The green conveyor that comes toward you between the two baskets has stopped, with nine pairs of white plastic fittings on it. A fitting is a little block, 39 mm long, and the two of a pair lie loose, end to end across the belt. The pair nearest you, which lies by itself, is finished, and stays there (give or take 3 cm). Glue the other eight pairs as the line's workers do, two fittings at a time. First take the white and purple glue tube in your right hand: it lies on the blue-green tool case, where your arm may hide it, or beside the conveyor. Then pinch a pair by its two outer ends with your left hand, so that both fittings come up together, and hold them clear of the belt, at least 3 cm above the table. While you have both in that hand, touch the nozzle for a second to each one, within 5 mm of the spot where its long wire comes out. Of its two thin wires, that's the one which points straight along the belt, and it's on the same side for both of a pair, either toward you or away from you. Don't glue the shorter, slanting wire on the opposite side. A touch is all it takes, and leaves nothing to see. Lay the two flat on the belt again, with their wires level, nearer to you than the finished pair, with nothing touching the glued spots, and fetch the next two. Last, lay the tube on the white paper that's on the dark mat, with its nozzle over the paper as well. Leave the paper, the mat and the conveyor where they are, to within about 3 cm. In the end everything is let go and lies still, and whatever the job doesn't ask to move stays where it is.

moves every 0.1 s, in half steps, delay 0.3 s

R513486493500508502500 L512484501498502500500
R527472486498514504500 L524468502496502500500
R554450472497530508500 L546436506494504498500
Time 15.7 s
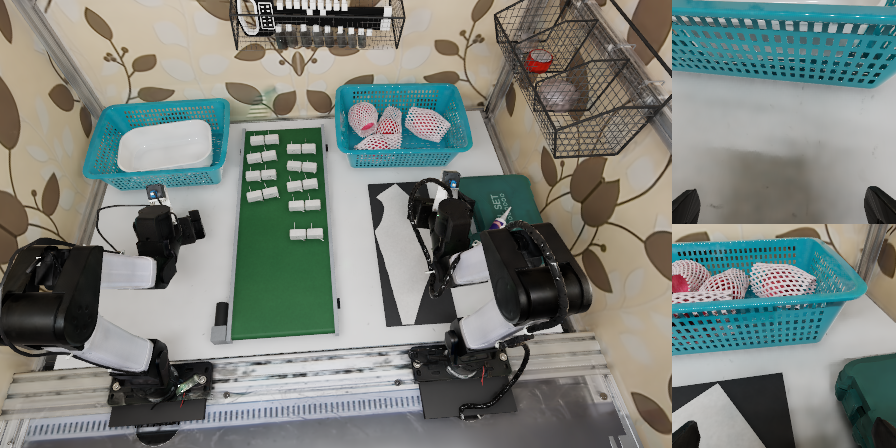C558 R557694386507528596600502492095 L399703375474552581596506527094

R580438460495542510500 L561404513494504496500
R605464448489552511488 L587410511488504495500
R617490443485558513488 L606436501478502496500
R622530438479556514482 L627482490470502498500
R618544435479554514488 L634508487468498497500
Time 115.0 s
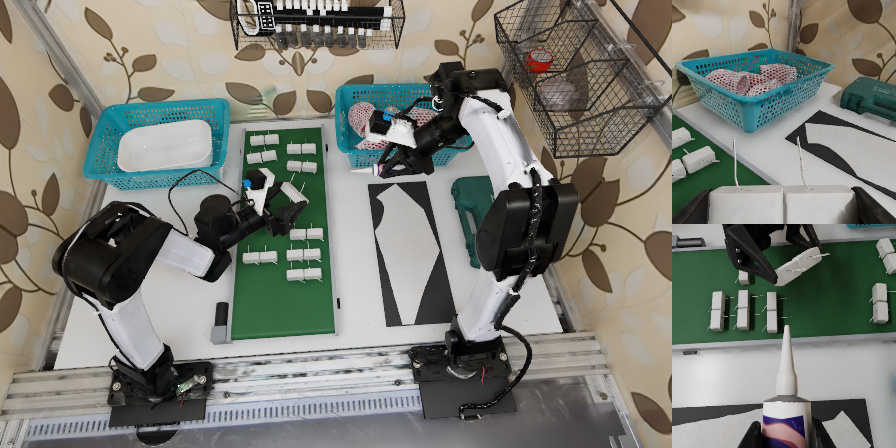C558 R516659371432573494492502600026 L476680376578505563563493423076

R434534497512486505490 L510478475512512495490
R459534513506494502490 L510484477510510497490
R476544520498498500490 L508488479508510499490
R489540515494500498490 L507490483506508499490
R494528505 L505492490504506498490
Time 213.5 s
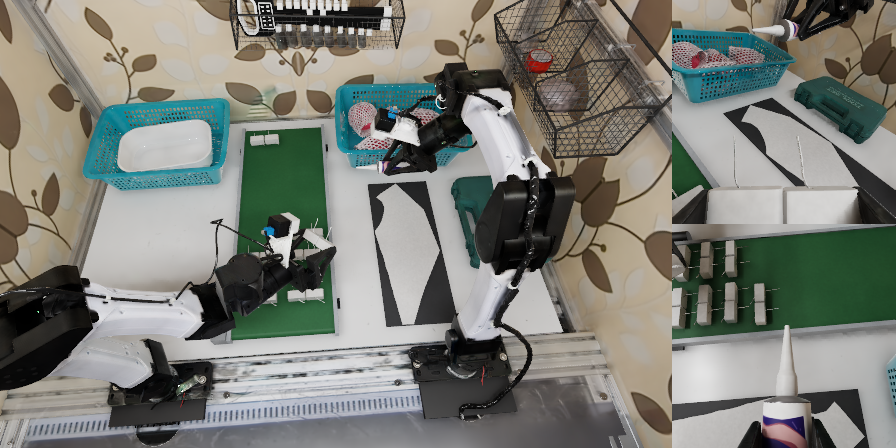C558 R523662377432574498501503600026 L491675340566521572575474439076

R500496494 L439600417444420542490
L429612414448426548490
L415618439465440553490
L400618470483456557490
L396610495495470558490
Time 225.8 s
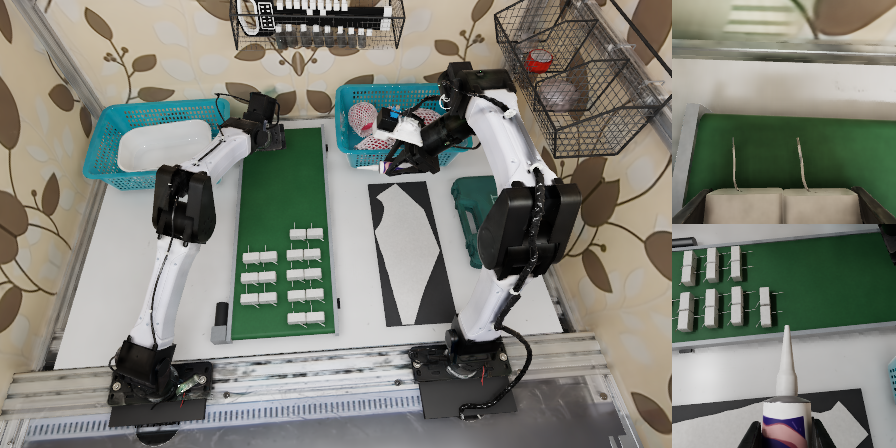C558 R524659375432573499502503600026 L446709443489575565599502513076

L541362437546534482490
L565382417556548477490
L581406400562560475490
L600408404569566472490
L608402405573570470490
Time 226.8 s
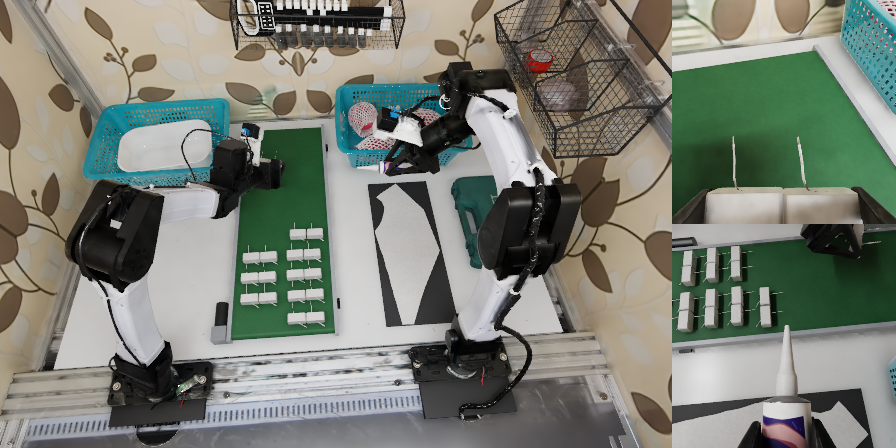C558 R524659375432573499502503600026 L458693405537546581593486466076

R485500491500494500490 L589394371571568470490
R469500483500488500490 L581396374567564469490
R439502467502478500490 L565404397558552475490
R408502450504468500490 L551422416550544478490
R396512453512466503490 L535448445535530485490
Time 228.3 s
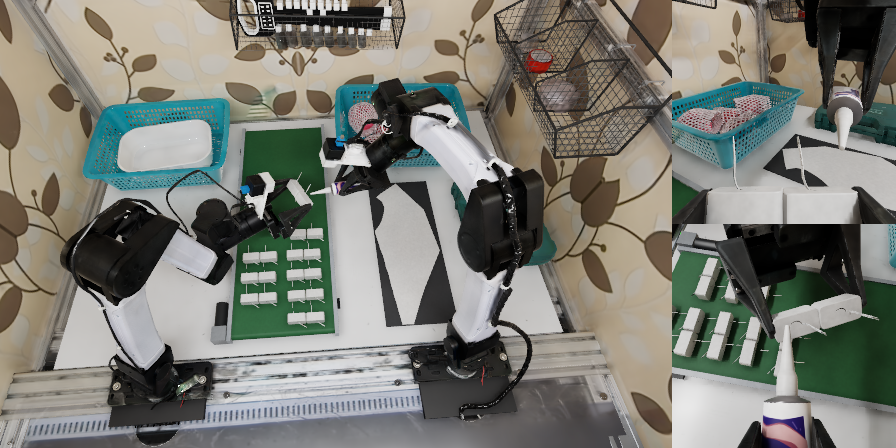C558 R500669369433572485476498597026 L480674371583494555556500417076

R494500496
R494500496
R496500496
hold
hold
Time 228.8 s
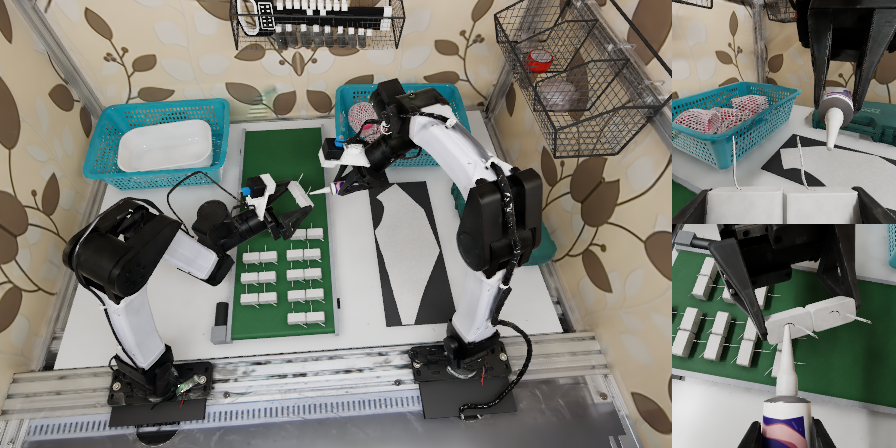C558 R499669369432572485476497597026 L480675371583494555555500416076

hold
R498502500
R494504503
R490508505498498498490
R489512509
R491520511496498498490
R495522512494500496490
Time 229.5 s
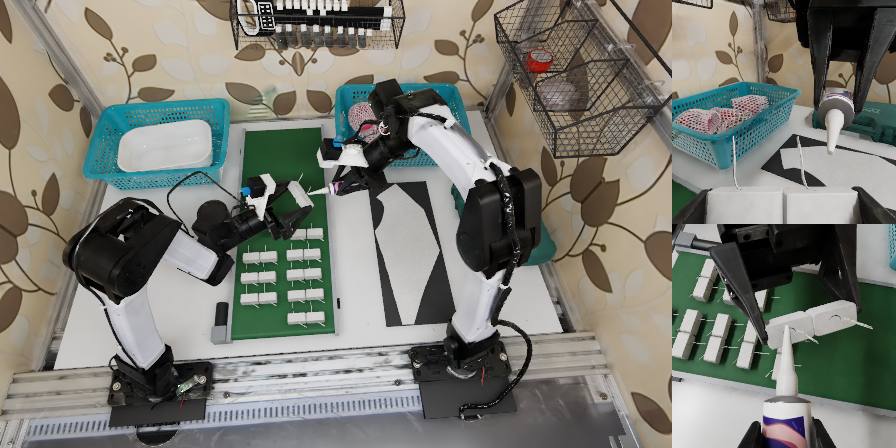C558 R498669369432572485475497597026 L480675371583494555555500416076

R497516512
R497514512496500498490
R497514512
R497514512496500498490
R497514510
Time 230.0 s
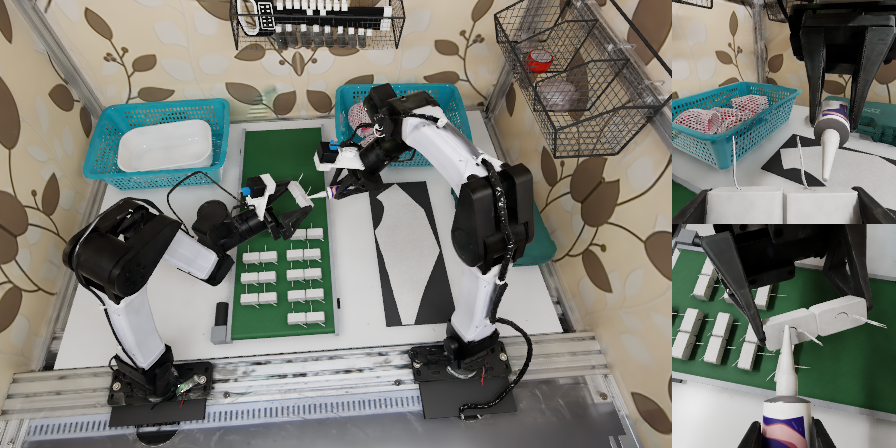C558 R497672369434573482475501597026 L480675371583494555555500416076

R497510510
R497506508
R497506508
R497506508
R499506508
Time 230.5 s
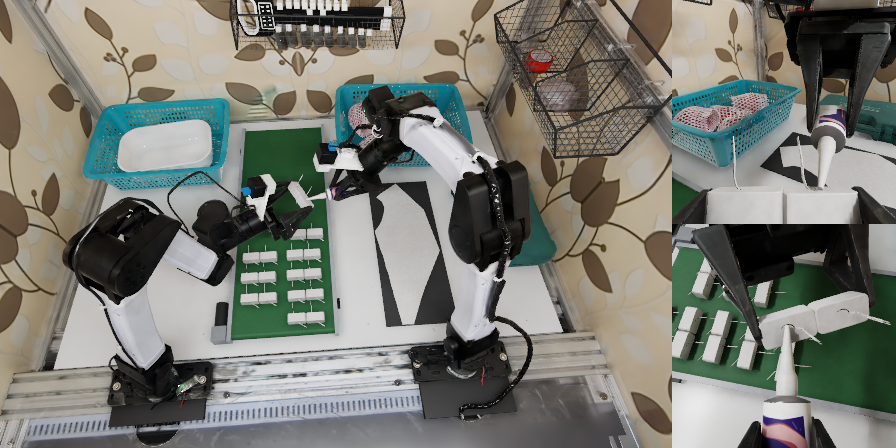C558 R497674370434573481475503597026 L480675371583495555555499416076

R499506508
R499504508
R500504504 L500496500
L500496500
L500496500
L500496500
L500496500
L500496500
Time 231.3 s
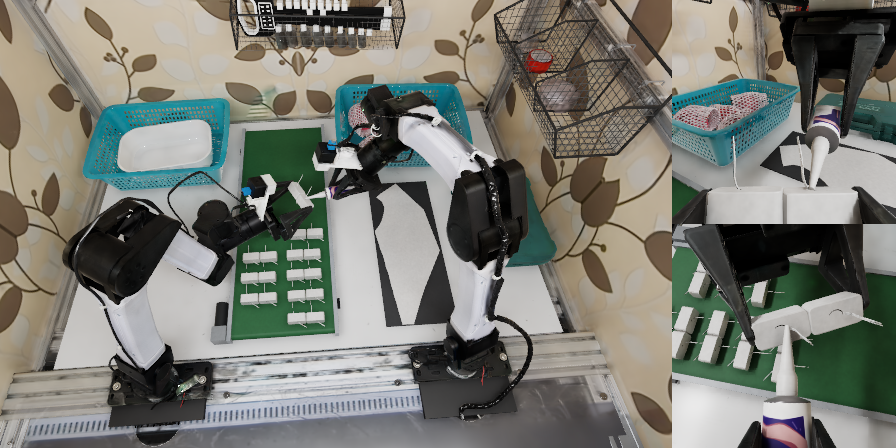C558 R496675371434573481475503597026 L480675371583495555555499416076

L500496500
L500496500
L500496500
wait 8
R502486498504500500490
R504470494508500503490
R507442491516500505490
R509414485523500510490
R502406494527500510490
R496408506529500512490 L500510500494500503490
R486436525521500510490 L502514500494500503490
R481460535515500507490 L502514502494500503490
R479490534508498505490 L500512502494500503490
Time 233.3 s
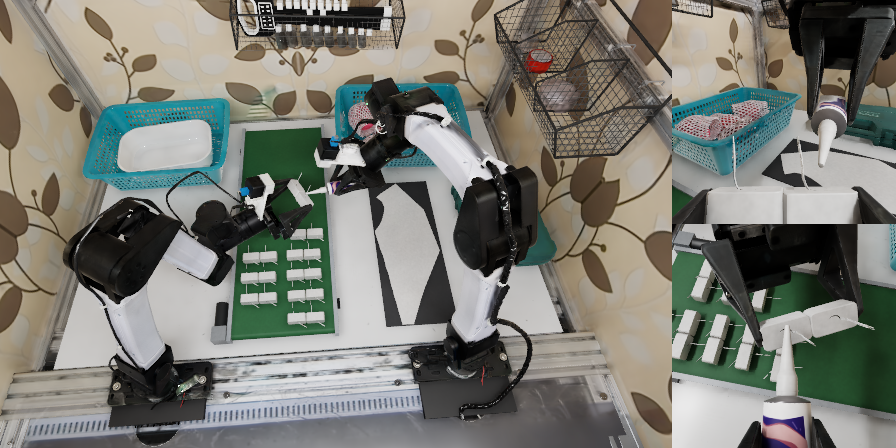C558 R497668370433572486475496597026 L480673371583492554555501416076

R479522532498498500490 L500510502
R484534525494498498490 L500506500
R484530521494498500490
R487506511 L500496500
R490488505504498504490 L500494500
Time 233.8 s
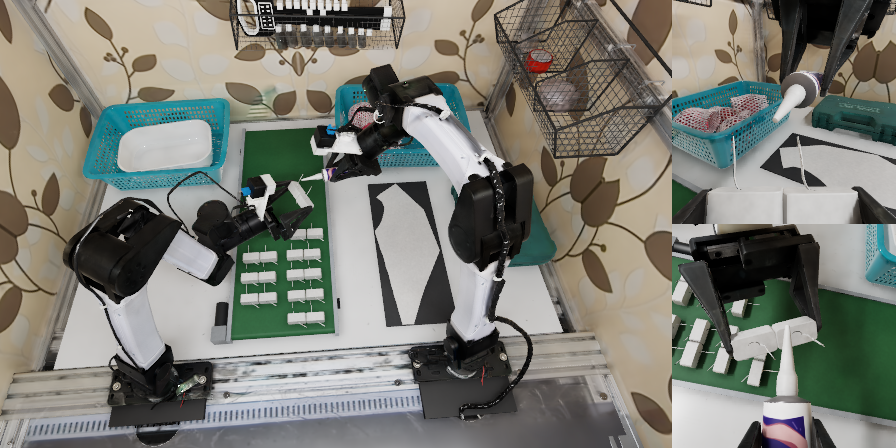C558 R495668376432572487475493597026 L480676371584495555555499416076

R492480503508498505490 L500492500
R492478503508498505490 L500492500
R492478503508498505490 L500492500
R492478503508498505490 L500492500
R492480501506498504490 L500494500
R494484500
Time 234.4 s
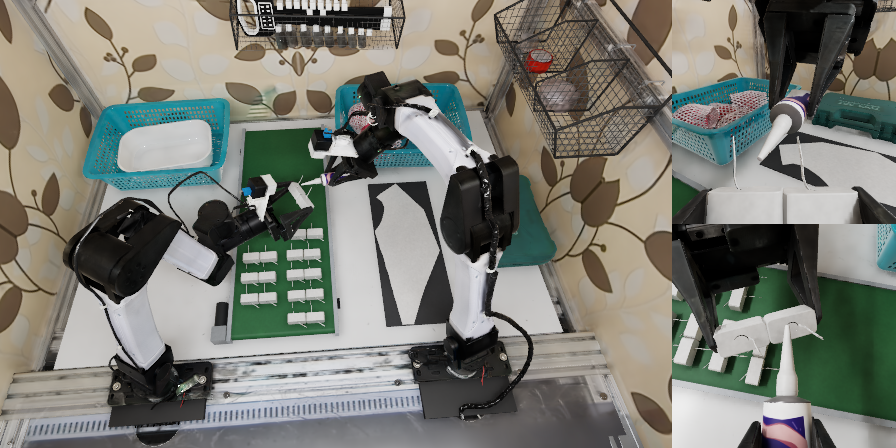C558 R494671377433573485475496597026 L480676371584496555555499416076

R496488500
R498492500
R498492498
R498492498
R498492498
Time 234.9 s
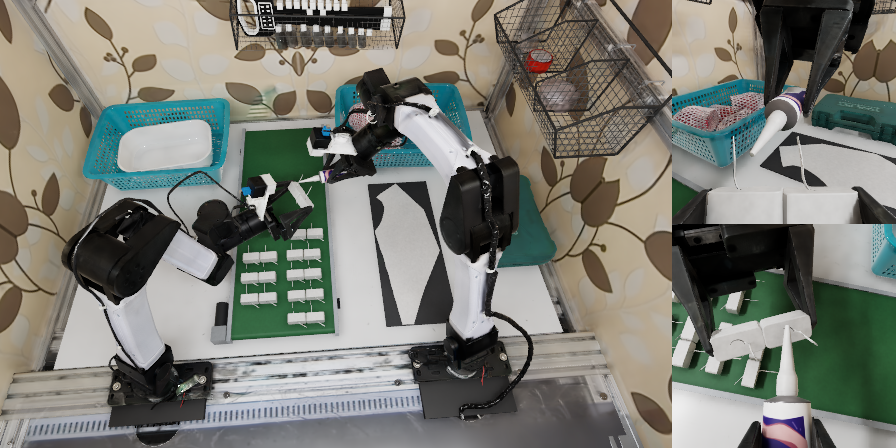C558 R493670378432572486474494596026 L480675371584495555555499416076

R498492500
R498494498
R500494500
R500494500
R500496500
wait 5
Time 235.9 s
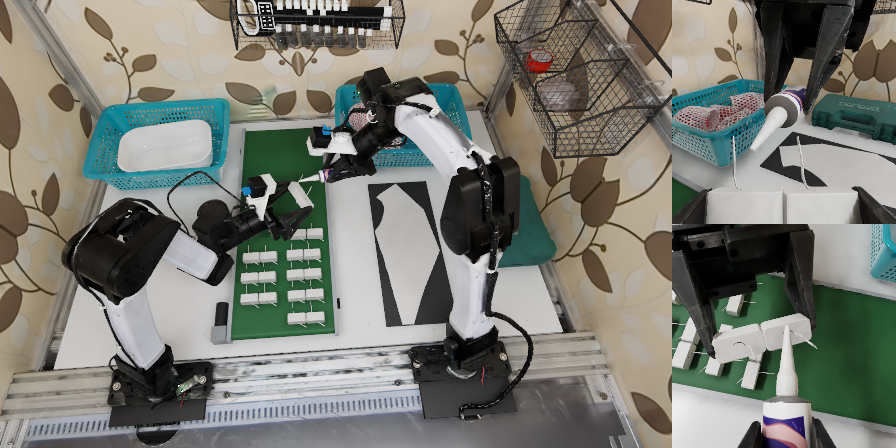C558 R493669378432572487474493596026 L480675371584495555555499416076

R498504504
R494506505
R491512507
R489518507496500498490
R491524507494500498490
R493532507492500495490
R495540508488500495490
R495546508489500493490
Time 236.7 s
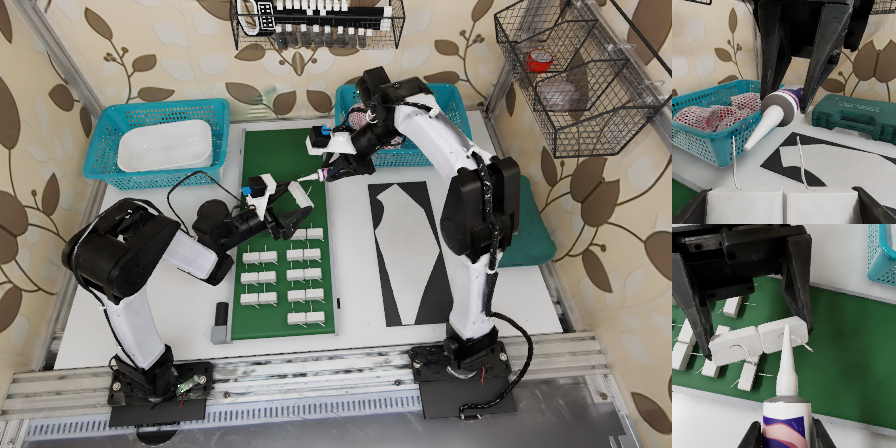C558 R492668378431572488474491596026 L480675371584495555555500416076

R496546506487500493490
R498546504487500493490
R498544504487500493490
R498540502489500493490
R498536500488500495490
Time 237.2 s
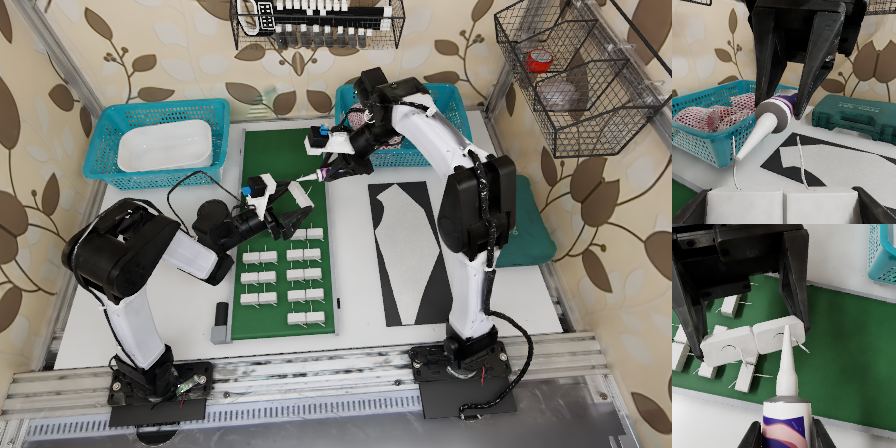C558 R492670379432572486473493596026 L480675371584495555555500416076

R500534500490500495490
R500532500490500495490
R500532498490500495490
R500532498490500495490
R500530498490500495490
R500524498492500495490
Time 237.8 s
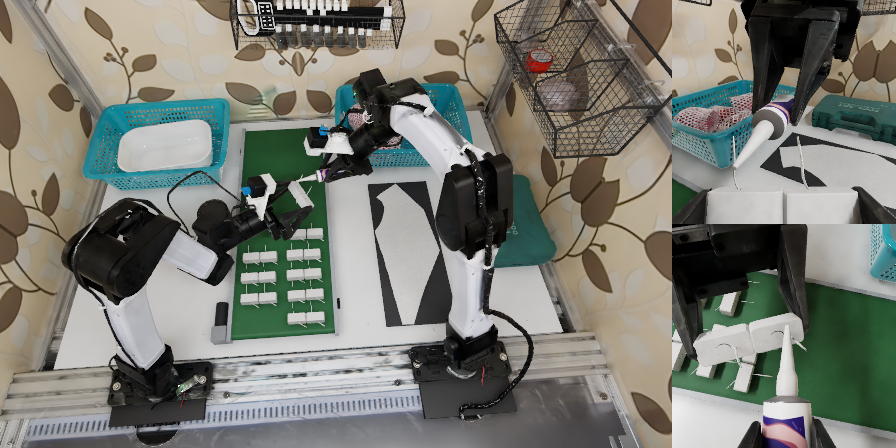C558 R491672380432572486473494596026 L480675371584495555555500416076

R500514496
R500504496
R500504496
R500504496
R500504496
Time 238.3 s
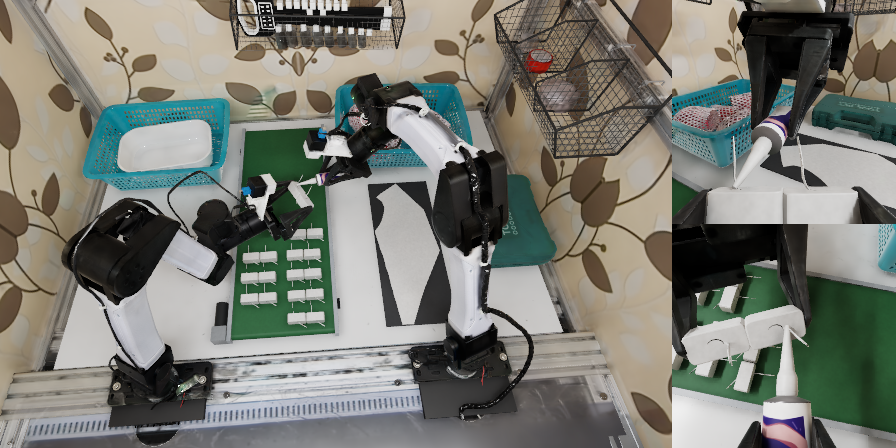C558 R491675380433572483473498596026 L480675371584495555555499416076

R502504496
R502504496
R500502498
R500502498
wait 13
R502482496506500502490
R505460492512500505490
R511424487521500510490
R518388481529500514490
R571392490525506512490
R620412506517514511490 L500508500
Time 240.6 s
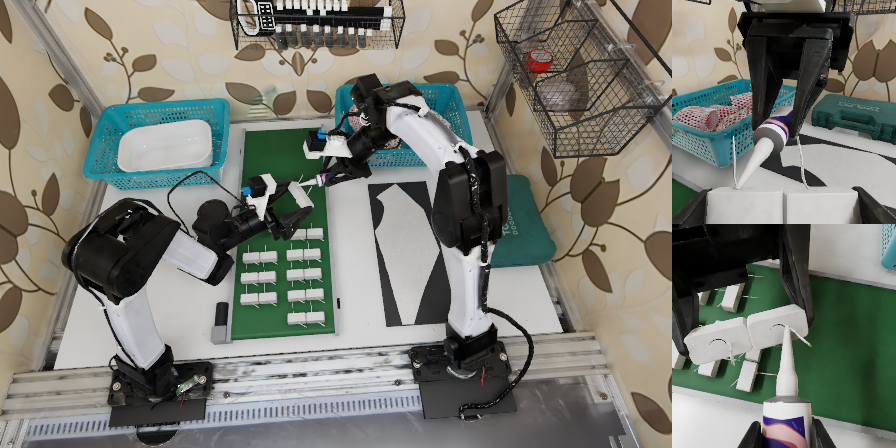C558 R491675379434573483473498596026 L480675371584495555555500416076

R656448503498534504490 L500510500
R667474492482550501490 L500510500
R633492471482560504490 L497512486490494501490
R601498470489568511490 L494516471482488503490
R566512481505574516490 L485524443468476503490
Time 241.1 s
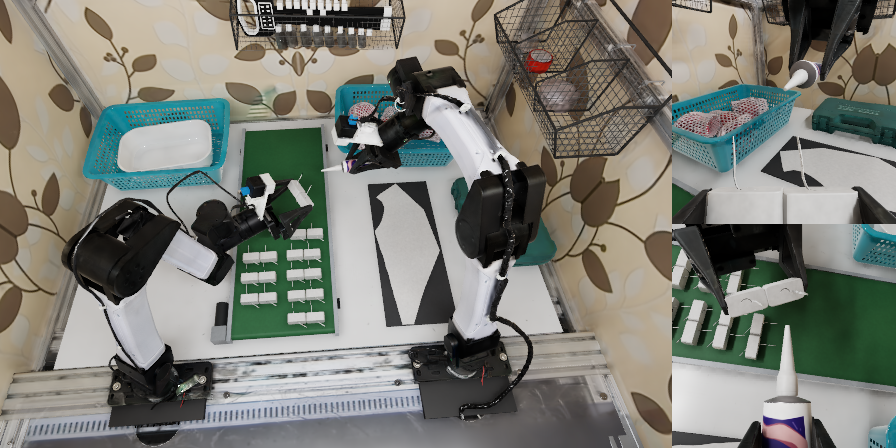C558 R513664378432573495488496599026 L480674371584493554555501416076

R544520508518580520490 L476528422455466504490
R532524529528584520490 L465536409443454505490
R530522545534586521490 L457550408435444507490
R533516557540590521490 L447570409427438510490
R533510559542592524490 L437592413418432515490
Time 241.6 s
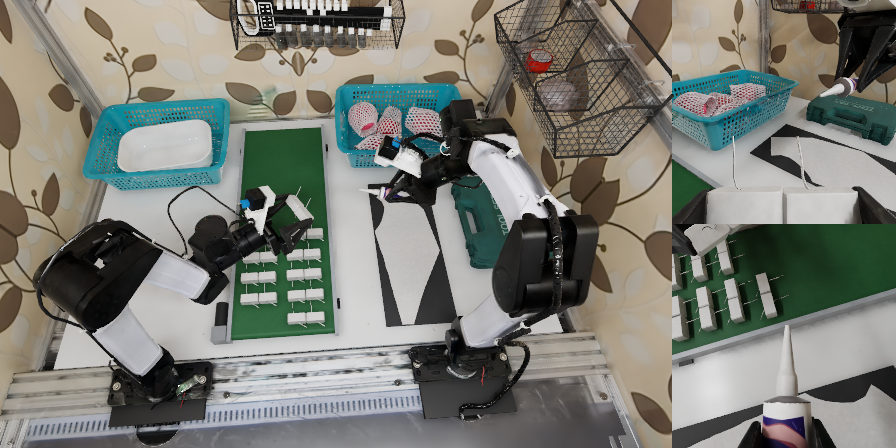C558 R526674364432572514529510595026 L480673357578502563562490423076

R533504559542592524490 L427610412414428521490
R533498559544592524490 L419618409413426527490
R537492557546594524490 L415610411417424531490
R542490556546596524490 L407596410423420530490
R546486554548598526490 L397598415435422537490
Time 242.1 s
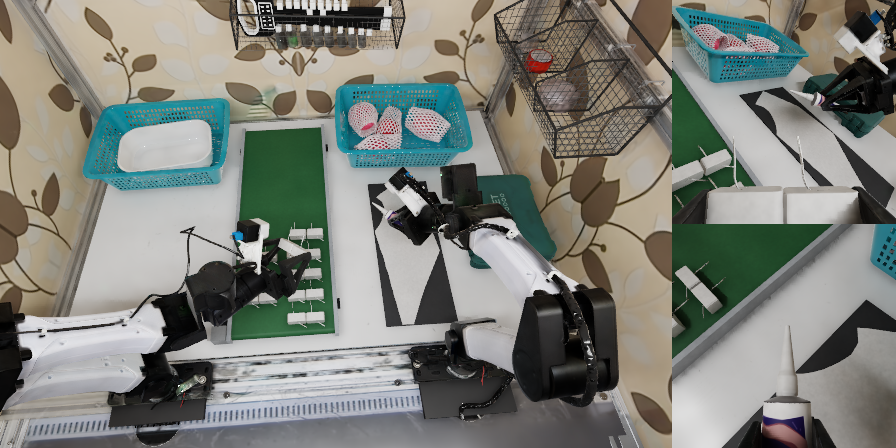C558 R529689362444569547568506573026 L478675335564526573576464446076

R550482554548600526490 L388606419442426543490
R550476550550596528490 L384612452465440553490
R550472546548594528490 L387604483485454557490
R546460546548582528490 L401588504499470556490
R541448543548570528490 L421574508506482553490
